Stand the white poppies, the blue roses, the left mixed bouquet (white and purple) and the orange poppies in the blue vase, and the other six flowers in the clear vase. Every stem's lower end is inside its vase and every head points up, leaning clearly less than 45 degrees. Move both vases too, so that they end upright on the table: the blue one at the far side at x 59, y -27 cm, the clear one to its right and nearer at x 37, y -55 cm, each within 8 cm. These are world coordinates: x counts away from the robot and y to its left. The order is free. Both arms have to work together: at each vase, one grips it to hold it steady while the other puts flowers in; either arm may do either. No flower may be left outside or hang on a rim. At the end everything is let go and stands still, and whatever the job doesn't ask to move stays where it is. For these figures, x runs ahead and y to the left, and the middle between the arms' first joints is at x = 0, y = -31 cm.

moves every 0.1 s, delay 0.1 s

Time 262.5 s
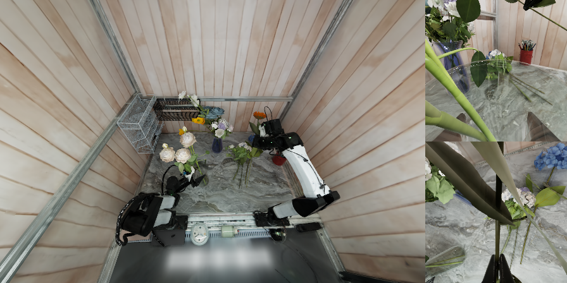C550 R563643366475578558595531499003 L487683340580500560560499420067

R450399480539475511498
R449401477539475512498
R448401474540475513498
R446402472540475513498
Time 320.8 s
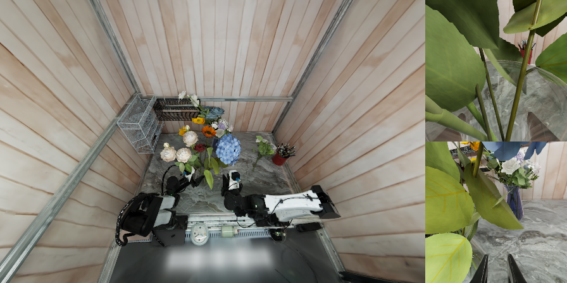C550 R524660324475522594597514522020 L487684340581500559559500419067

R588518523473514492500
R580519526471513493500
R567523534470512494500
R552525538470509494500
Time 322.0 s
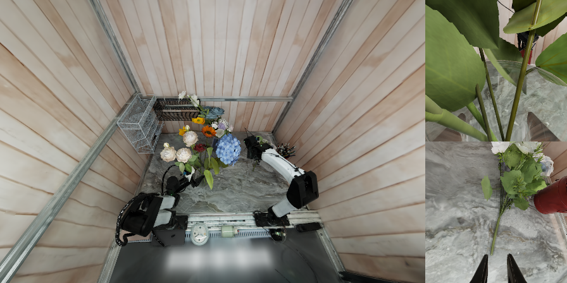C550 R582685375537582544592474471020 L487684340581500559559500419067

R520522564480510496500
R521523560478511495500
R513515533484508497500
R507507504488504498500
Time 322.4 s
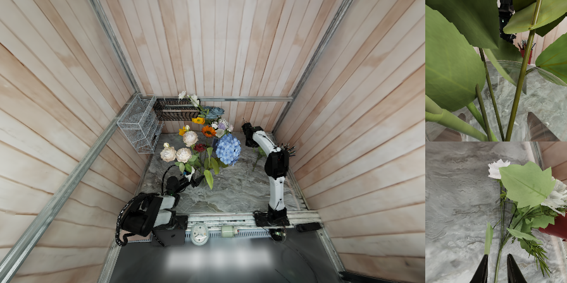C550 R589694402545586525587464466020 L487684340581500559559500419067

R503497480491502499500
R498488488
R496487497
R495487500503501501500
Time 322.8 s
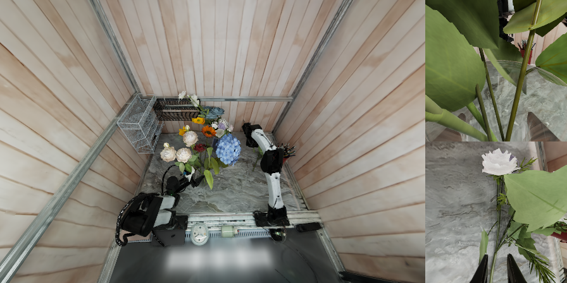C550 R592698400548587513585458469020 L487684340581500559559500419067

R495487501504501501500
R495489502504501501500
R497494501503501501500
R499494501
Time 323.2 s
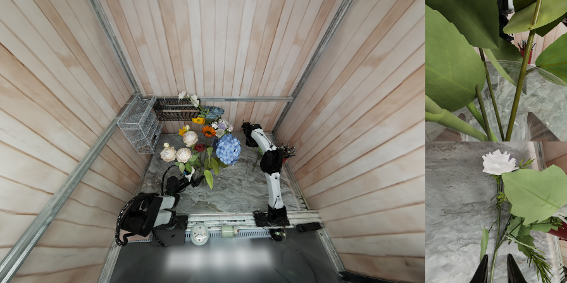C550 R591697400548587514585458468020 L487684340581500559559500419067

R500494501
R500496501
hold
hold
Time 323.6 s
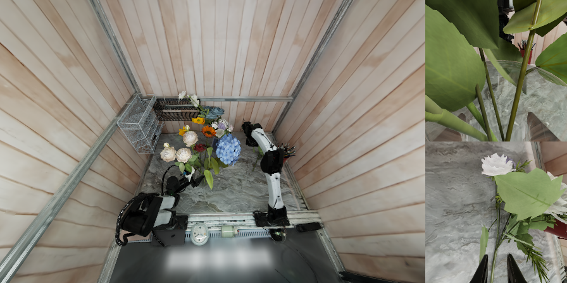C550 R590695400548587515585459467020 L487684340581500559559500419067

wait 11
R505515502498502494500
R510529505497504489500
R511534506496505487500
R516546507495505486500
R519549508495505487500
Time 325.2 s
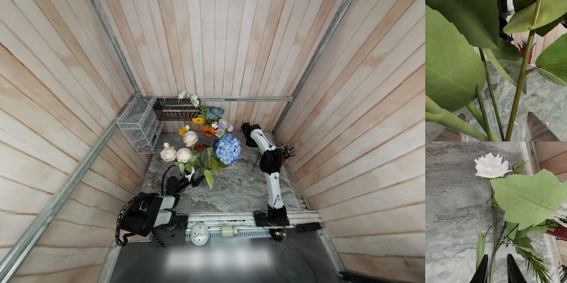C550 R593699401554584513581453465020 L487684340581500559559500419067

R521544508496505489500
R518535506497504491500
R519531504497503493500
R520526504499502495500
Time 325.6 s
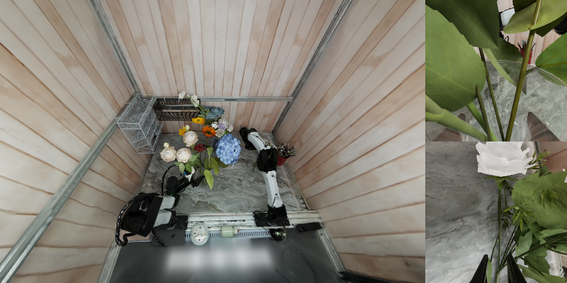C550 R596710402560579508576446464020 L487684340581500559559500419067

R519525504499502496500
R517526502497501497500
R514521503497500497500
R512523501496499497500
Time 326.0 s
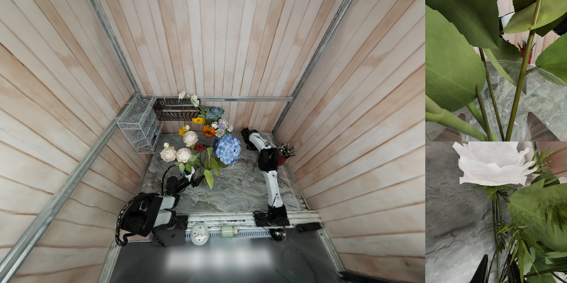C550 R600713404561579508575446461020 L487684340581500559559500419067

R511525499495499497500
R511526498494499497500
R511524498495500497500
R511525498495500497500
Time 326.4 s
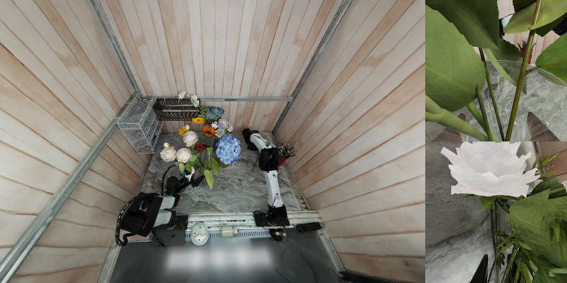C550 R602715405561579509575446461020 L487684340581500559559500419067

R509524497494499497500
R508523496494499497500
R506521496494499497500
R505520496494499497500
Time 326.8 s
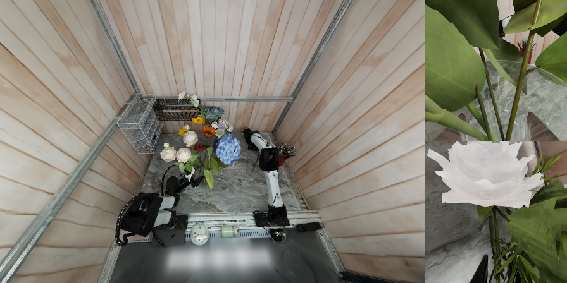C550 R603716405561579508575446460020 L487684340581500559559500419067

R506519496494499497500
R506519496495499497500
R505516496495500498500
R504509497497500498500
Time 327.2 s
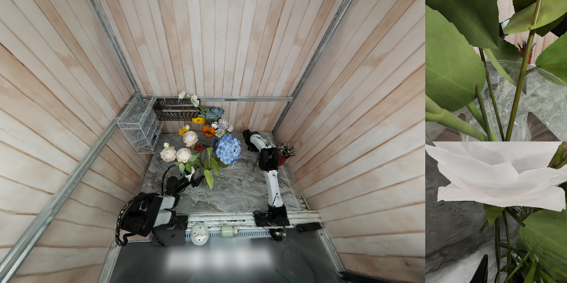C550 R604719404562578506574444463020 L487684340581500559559500419067

R502502500
R500497501
R500497501
R499497501
